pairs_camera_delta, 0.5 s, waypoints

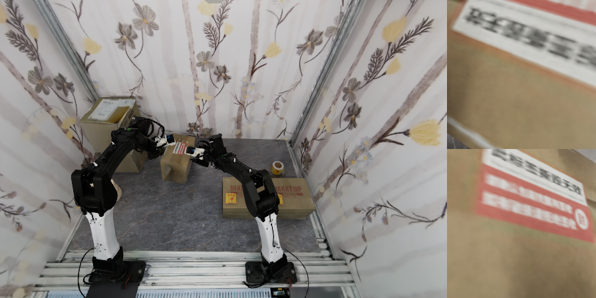R -157 34 933, -82 -1 57, 17 -96 23, 41. L -303 20 921, 38 32 87, 31 84 -44, 0. Camera 883, 3 -67 -75

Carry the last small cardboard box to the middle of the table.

R: position x=-10 y=+14 z=-69 rotation rx=+4.5 ry=+1.8 rz=+9.1 grip=+1 | L: position x=+37 y=+19 z=-38 rotation rx=+1.3 ry=+11.2 rz=+7.1
